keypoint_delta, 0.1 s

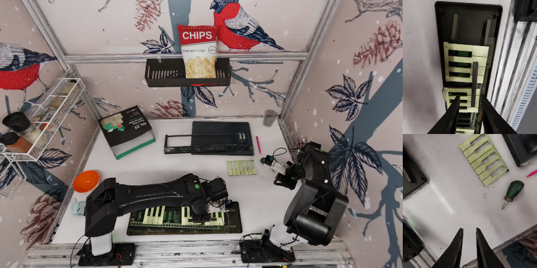R 327 762 384, -28 94 18, 56 1 83, 20. L 6 785 252, 12 99 3, 7 2 -100, 32. Camera 874, 0 76 65, 100 0 0

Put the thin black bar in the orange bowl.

R500500500503500504497500496 L501510497486501499488503490
